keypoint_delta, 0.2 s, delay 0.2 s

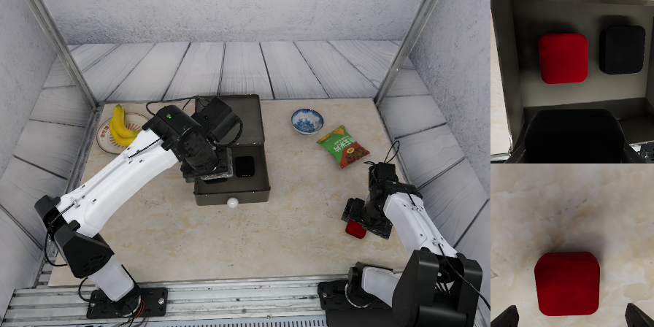R 354 813 351, 8 99 13, 89 -1 -45, 83. L -66 616 397, 16 95 27, 98 -18 6, 60. Camera 867, 1 82 57, 100 -2 0

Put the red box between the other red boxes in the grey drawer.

R501533506495500503504500500 L512554510460520470485498470
